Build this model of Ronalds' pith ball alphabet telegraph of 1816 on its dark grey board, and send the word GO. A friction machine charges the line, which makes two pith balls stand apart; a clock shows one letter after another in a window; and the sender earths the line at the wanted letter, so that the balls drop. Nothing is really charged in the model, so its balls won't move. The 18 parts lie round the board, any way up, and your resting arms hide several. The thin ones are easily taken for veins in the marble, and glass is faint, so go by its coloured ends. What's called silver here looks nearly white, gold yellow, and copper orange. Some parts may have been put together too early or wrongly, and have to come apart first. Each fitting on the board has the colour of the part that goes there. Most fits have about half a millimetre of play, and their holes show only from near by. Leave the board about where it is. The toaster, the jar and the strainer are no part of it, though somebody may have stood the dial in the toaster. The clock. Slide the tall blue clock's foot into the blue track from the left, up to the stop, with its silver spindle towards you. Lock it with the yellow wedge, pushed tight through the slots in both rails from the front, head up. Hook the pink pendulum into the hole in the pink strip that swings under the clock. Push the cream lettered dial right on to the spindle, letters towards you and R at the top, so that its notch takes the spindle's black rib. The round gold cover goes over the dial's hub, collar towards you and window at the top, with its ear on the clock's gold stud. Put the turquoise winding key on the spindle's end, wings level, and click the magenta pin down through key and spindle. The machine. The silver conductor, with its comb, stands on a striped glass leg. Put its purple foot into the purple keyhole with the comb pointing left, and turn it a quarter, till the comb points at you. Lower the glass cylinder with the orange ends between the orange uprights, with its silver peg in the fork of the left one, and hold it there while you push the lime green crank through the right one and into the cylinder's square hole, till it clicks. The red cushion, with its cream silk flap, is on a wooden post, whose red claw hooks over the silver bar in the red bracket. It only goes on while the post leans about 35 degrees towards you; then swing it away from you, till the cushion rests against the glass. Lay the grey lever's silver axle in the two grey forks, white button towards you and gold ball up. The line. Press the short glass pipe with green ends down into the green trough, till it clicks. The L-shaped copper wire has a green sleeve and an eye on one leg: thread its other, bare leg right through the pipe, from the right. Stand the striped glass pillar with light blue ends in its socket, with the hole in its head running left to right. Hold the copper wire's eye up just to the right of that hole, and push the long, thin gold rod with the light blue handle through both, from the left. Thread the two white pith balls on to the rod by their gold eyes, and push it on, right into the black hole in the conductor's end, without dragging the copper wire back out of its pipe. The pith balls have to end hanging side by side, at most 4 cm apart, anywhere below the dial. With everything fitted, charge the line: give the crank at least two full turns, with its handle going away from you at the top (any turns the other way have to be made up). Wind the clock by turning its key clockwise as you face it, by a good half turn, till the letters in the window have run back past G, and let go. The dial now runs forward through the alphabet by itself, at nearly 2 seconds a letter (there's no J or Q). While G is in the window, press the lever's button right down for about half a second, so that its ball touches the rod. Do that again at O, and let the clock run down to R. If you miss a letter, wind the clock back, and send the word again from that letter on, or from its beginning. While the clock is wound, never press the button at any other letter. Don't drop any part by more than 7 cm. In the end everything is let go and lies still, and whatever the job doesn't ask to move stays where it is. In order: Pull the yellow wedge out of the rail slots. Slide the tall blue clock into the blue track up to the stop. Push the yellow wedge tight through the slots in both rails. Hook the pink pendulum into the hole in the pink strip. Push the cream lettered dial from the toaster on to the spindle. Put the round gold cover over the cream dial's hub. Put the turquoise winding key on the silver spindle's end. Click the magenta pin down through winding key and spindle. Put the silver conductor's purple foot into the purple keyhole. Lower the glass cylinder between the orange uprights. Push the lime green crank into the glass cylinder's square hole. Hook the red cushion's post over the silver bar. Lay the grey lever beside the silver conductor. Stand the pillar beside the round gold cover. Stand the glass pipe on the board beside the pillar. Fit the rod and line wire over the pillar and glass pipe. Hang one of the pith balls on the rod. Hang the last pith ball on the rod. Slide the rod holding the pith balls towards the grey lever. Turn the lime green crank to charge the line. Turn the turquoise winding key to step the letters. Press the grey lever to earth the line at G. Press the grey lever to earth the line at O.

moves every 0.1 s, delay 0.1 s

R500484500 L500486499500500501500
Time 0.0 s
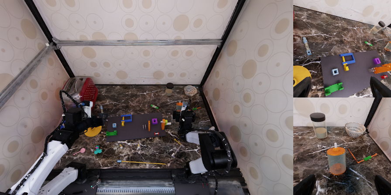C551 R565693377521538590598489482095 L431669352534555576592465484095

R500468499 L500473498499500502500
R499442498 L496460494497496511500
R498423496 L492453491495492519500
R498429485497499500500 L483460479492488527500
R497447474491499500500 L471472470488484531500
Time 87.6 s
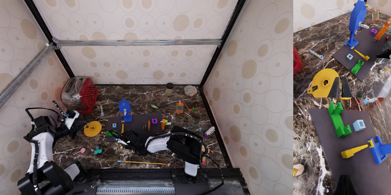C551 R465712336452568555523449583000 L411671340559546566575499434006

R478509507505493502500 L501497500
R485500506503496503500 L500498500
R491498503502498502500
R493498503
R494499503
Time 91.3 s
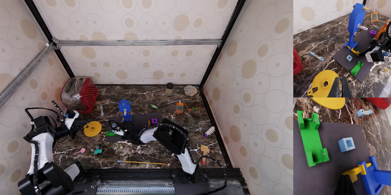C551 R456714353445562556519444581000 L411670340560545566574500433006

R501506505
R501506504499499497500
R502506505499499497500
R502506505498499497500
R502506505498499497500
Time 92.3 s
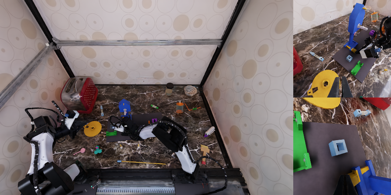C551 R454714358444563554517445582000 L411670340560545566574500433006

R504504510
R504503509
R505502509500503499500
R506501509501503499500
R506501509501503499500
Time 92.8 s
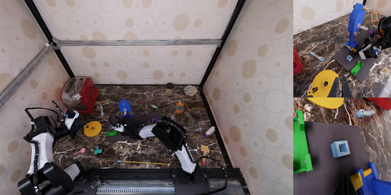C551 R453715358443564551515446583000 L411670340560545566574500433006

R506500509501504499500
R506500509501504499500
R506500509501504499500
R506500509501504499500
R507498502501503499500
R508496497501503499500
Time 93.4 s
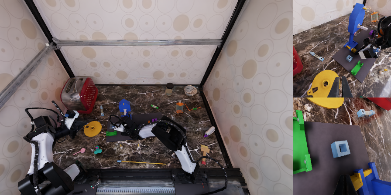C551 R453715359443564551515447583000 L411670340560545566574500433006

R510494493501503499500
R510494492501503499500
R510492490
R507488487
R506487485
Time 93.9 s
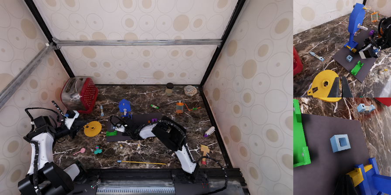C551 R456716359446565553516445582000 L411670340560545566574500433006

R503486482
R501486479499498503500
R500487480499497503500
R498489482499497503500
R495490483499497503500
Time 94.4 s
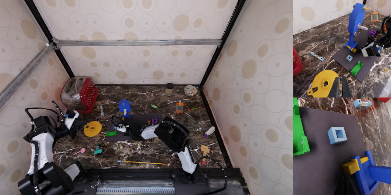C551 R459715358448565556518444581000 L411670340560545566574500433006

R494490483499497503500
R494490483499497503500
R494490483499496503500
R494491486499496503500
R496494491499497502500
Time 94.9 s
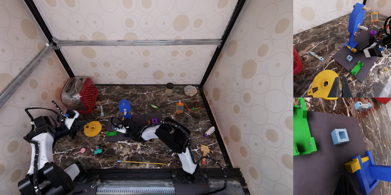C551 R459713356447564555517444581000 L411670340560545566574500433006

R498498495
R499502497
R499502497
R499502498
R500502499
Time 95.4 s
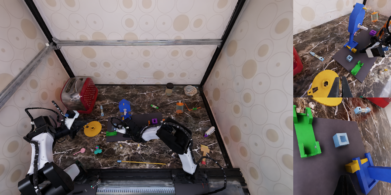C551 R458712355446564555517445582000 L411670340560545566574500433006

hold
hold
hold
R513492494498502501500 L497503499492493497507
R526483487496503503500 L495507498485485493507
R544470482494504506500 L491513493477476490511
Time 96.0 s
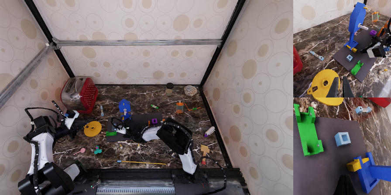C551 R460712353446565554517446583000 L411671340558546567576497435010

R554459482493504509500 L488518489473470487508
R563459485491505511500 L486525485469467485510
R568464487489505510500 L486529484468466484506
R569473485488504509500 L486529483467465484509
R569479483486503509500 L487529481467465484506
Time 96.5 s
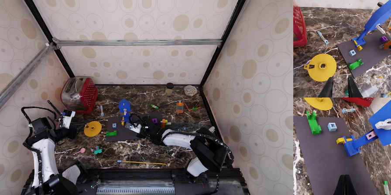C551 R483693347440559554530455584000 L406674337541559569591474468026

R568484481485502509500 L487528479467465484508
R567486479484500510500 L487527479467465484505
R566488477484499511500 L486525479468465485507
R565490475484497511500 L486521479469465486505
R564492474484496512500 L485520480469465487508
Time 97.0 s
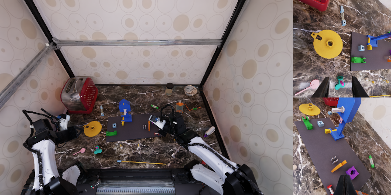C551 R514679345436552556547469583000 L401681331526577559588456519038

R562492472485495513500 L486520480469465487505
R560486475487496515500 L486520479469465487507
R556478478490496517500 L486520478470465487505
R548480484492498517500 L486521478470465488508
R542486489492500516500 L488522478470465488505
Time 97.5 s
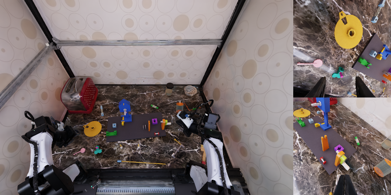C551 R548673344437550559561486578000 L395688326520591537563459566050

R518491488494498513500 L488523478470465488500
R501490489498496509500 L489525479470465489500
R490490490500494506500 L492530479471465489500
R492492493500496506500 L494533480471466489500
R494493496499497505500 L501536481474472490500
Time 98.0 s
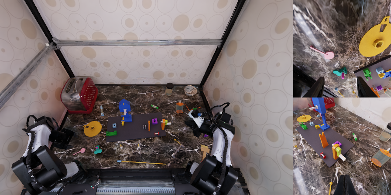C551 R557672342433548557563496577000 L391697322525596514524480595053

R496493497499498505500 L508539481476478490500
R497495498499499504500 L509528484483486494500
R498498498499500503500 L508517487488492496500
R498500499 L505507490493496499500
L505506489494498499500
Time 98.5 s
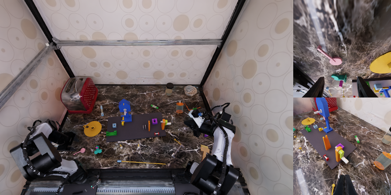C551 R555671341430546555561498579000 L390707319531595503501496600053

L506505488494499498500
L506505488493499498500
L506504489494500498500
L505503491495500498500
L505502493496500498500
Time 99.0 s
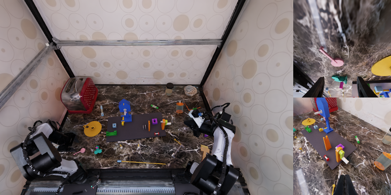C551 R555670341430545555561499579000 L391708318531595501500499600053

L503501495
L502500498
hold
hold
hold
